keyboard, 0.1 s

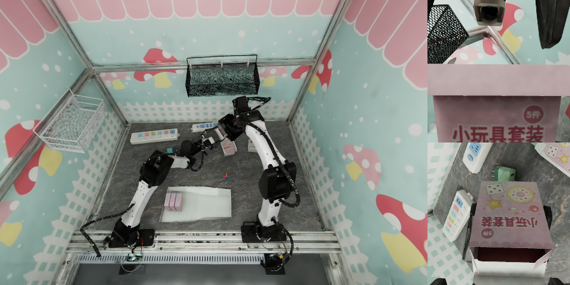R 34 668 578, -46 78 43, 53 63 -57, 69. L 11 741 618, 85 -36 38, 52 62 -59, 65. Camera 922, -2 80 60, 100 2 0

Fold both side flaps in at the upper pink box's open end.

R> f1 w1 L> x4
